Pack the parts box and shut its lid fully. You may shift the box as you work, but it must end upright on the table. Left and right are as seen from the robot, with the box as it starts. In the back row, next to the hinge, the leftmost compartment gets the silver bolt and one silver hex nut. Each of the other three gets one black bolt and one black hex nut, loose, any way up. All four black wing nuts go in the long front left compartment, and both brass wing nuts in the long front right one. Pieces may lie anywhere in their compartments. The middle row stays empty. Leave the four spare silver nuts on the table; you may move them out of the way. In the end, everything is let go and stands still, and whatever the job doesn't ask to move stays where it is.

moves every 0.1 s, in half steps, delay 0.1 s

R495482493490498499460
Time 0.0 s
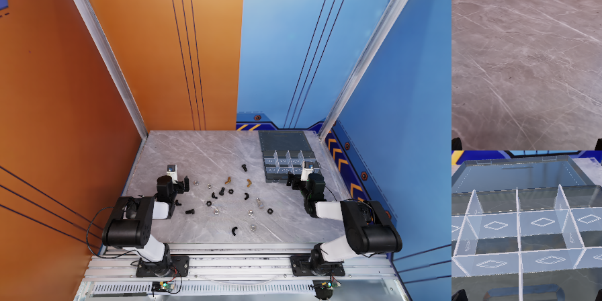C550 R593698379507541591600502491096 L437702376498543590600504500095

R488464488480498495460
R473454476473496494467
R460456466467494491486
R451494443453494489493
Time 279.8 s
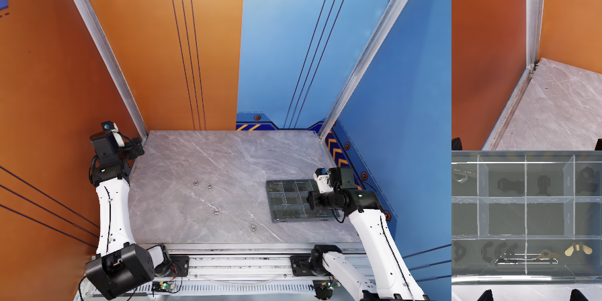C550 R592677333499590543600500503059 L398635371465542584592500538095

hold
hold
hold
hold
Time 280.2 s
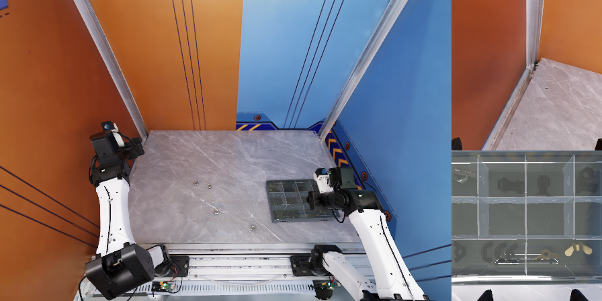C550 R592677333499590543600500503059 L398635371465542584592500538095

hold
hold
hold
hold
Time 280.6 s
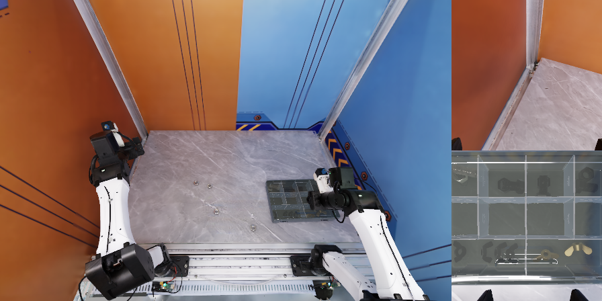C550 R592677333499590543600500503059 L398635371465542584592500538095

hold
hold
hold
hold
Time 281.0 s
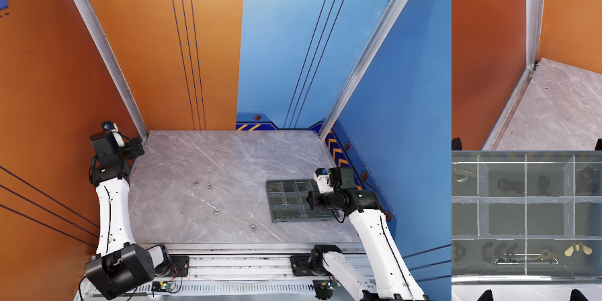C550 R592677333499590543600500503059 L398635371465542584592500538095

done
